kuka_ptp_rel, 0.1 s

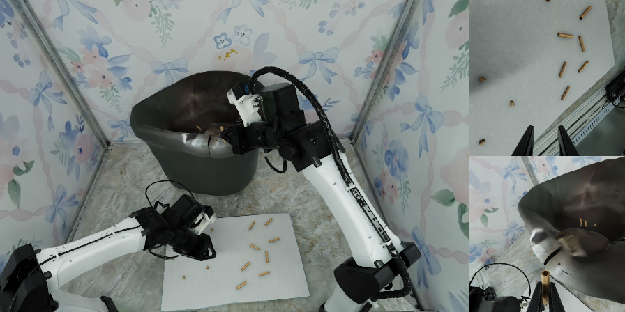R joints 31 95 121 -56 -21 9, 347 -32 432, 52 73 -45, 66 -68 -33, 6. L joints -46 82 57 -42 19 -29, 176 35 114, -1 -49 -87, -37 -81 46, 25. Camera -115 -73 876, 66 3 -75, 0 -100 -4

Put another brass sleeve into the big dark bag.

R: PTP_REL {A1 0.31, A2 2.57, A3 3.28, A4 0.41, A5 2.32, A6 -1.03}
R: GRIP(0.0)
L: PTP_REL {A1 -1.05, A2 1.73, A3 0.83, A4 -1.04, A5 -2.12, A6 -0.51}
L: GRIP(24.7)
